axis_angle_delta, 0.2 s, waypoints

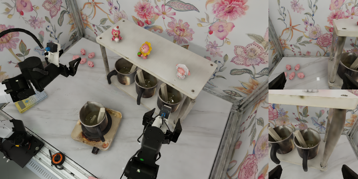R 349 -262 272, 96 7 -28, 7 -100 1, 93. L 376 226 313, 99 7 -13, 6 -100 -5, 93. Camera 51 -301 880, 47 28 -84, 51 -86 0

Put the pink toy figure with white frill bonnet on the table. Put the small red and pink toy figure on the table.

right position: 1.8 1.5 8.8; rotation: 0.01 0.96 -0.27 3.4
left position: 3.8 -9.0 4.8; rotation: -0.02 0.60 -0.80 19.7
